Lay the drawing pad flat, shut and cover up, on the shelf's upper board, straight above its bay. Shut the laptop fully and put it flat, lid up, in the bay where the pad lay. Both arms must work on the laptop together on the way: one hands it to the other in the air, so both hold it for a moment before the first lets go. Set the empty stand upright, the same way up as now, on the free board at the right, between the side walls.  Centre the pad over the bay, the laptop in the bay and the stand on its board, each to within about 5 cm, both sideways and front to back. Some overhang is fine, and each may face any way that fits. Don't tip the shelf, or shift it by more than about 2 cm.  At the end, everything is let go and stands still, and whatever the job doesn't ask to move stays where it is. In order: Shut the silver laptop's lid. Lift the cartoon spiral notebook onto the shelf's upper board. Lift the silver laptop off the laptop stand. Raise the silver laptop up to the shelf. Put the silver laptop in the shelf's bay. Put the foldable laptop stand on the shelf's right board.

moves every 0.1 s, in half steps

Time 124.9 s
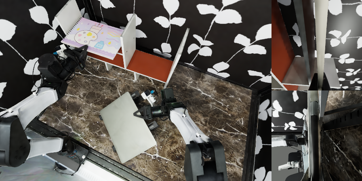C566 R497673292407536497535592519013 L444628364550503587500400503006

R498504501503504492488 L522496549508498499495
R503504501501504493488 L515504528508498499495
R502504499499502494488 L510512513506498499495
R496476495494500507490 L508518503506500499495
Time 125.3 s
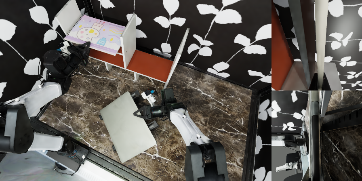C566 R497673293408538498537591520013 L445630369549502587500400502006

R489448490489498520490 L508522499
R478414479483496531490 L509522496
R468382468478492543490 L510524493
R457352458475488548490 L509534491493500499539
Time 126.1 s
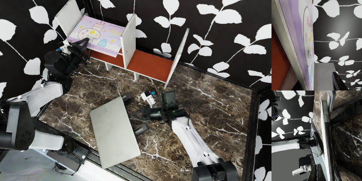C566 R493655287405531502531595501000 L445629370548498587500400498044

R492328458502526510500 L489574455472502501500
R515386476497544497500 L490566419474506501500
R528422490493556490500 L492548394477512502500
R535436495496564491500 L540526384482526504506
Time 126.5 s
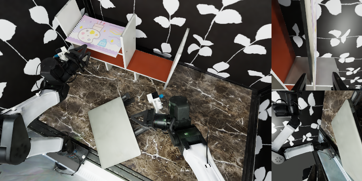C566 R496636281408533523532594492000 L443629359550499587500400499045

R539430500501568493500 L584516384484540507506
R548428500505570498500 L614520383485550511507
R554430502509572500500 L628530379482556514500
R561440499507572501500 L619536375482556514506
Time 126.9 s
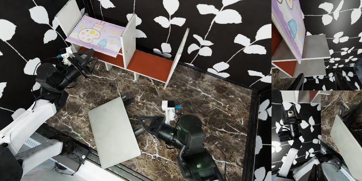C566 R504627278423536553531593481000 L459618342569495572501400491053

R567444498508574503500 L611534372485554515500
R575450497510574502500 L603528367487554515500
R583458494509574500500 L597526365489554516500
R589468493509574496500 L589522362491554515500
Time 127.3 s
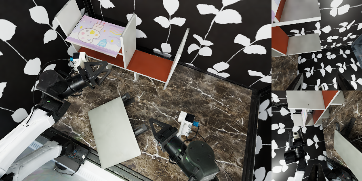C566 R514619275447533579521594475000 L476612321587493549501401485056

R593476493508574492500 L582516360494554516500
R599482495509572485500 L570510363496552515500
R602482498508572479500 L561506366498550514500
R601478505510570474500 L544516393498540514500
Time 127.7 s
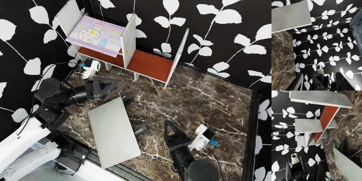C566 R528617273480532593518594472000 L488605299597492523497402479056

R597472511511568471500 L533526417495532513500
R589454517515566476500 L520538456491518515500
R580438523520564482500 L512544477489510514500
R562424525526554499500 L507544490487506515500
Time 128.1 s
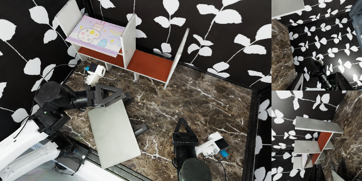C566 R541615275514529595519593469000 L490604293599492515495403477056

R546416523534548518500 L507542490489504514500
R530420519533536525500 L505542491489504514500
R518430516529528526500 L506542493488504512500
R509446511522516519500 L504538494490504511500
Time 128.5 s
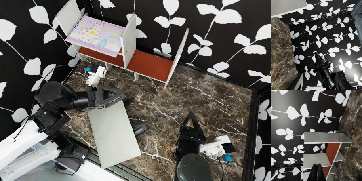C566 R546608278531521593505597477000 L491606292599494514497402478056

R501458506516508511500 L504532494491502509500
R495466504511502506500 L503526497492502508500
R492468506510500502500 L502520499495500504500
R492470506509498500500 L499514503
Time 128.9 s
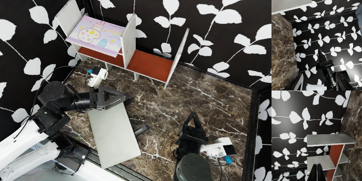C566 R547607278534519592501598480000 L491608291599498513500402482056

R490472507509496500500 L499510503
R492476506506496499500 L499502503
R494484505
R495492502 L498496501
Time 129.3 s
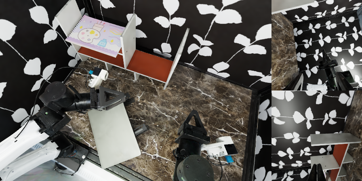C566 R547604278533516593500599484000 L491610291599499513501402482056

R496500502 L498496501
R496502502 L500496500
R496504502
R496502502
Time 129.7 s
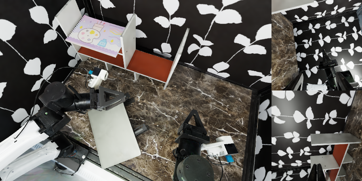C566 R546603279533515593501599483000 L491609291599499513501402482056

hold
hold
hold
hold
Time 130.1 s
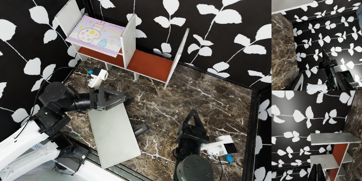C566 R546603279532515593501599483000 L491609291599498513501402482056

hold
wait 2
R495520504497494497514 L495482509503492501500
R488538508494486496507 L492464517505482502500
R474582516489470490508 L475424528512462503500
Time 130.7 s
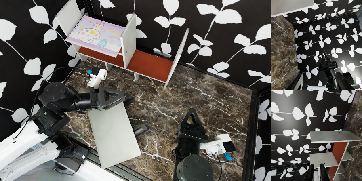C566 R544606280528516595503598482008 L491608292599499517502402481056

R464620523485456485500 L462388537517446503500
R456646520484442483516 L443370543520434506500
R445642514488432483513 L430382549517428510500
R433636502495422485518 L436426548509434516500
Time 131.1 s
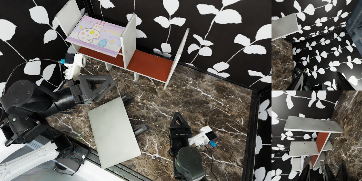C566 R539631282505529596517594471026 L484584296590491543506405469056

R424630492501416487512 L443464545504444518500
R419628475505410487518 L463500536497462517500
R415622461508404488512 L476512526496476515500
R411600443517400488508 L489512514496488511500
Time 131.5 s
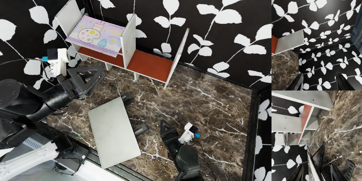C566 R531655279473537589533590472046 L479581300581495558516406470056

R408578431524396489500 L494504507498494505500
R407546423537396490500 L495496502
R408522421549398491500 L496494502
R415498426558406492500 L497492499
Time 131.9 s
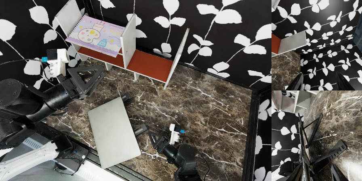C566 R516672268432536564545589498048 L478582301580497560518406471056

R423486431563414494500 L500494500
R442476445557434496500
R458478455549448498500
R477480469535468500500
